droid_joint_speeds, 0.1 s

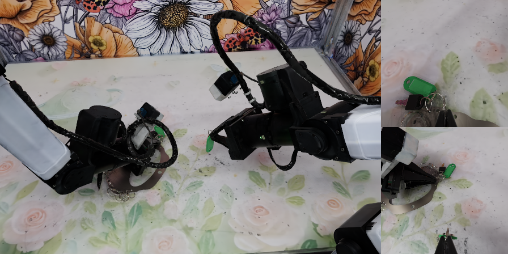R joints 29 64 24 1 -19 -1, 245 -107 101, 50 64 -59, 69 -70 -18, 2. L joints -40 108 28 50 3 11, 309 31 17, 63 -59 -51, -74 -66 -15, 3. Camera -137 -39 512, 71 -3 -71, -6 -100 -2

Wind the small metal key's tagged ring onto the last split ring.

[0.00, 0.00, 0.00, 0.00, 0.00, 0.00, 1.00, 0.02, -0.04, 0.01, -0.07, 0.04, 0.02, 1.00]
